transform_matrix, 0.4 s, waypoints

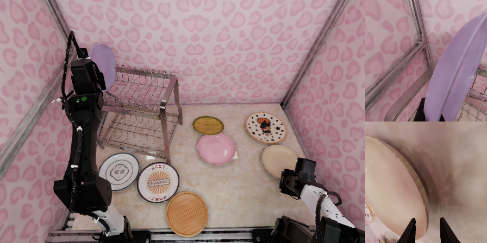R 228 -390 40, 47 -15 -87, -83 26 -50, 29. L 491 432 447, 85 47 -24, 43 -88 -19, 9. Camera -116 64 895, 64 0 -77, -1 -100 -1
right matrix: -0.300 -0.828 0.474 0.228 -0.954 0.261 -0.148 -0.390 -0.002 -0.497 -0.868 0.040; gripper: 0.029
left matrix: 0.298 0.431 0.852 0.491 -0.056 -0.883 0.466 0.432 0.953 -0.186 -0.239 0.447; gripper: 0.009

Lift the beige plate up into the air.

right matrix: -0.306 -0.817 0.490 0.240 -0.952 0.267 -0.150 -0.393 -0.008 -0.512 -0.859 0.030; gripper: 0.030
left matrix: 0.365 0.427 0.827 0.485 -0.059 -0.876 0.479 0.432 0.929 -0.224 -0.295 0.427; gripper: 0.000
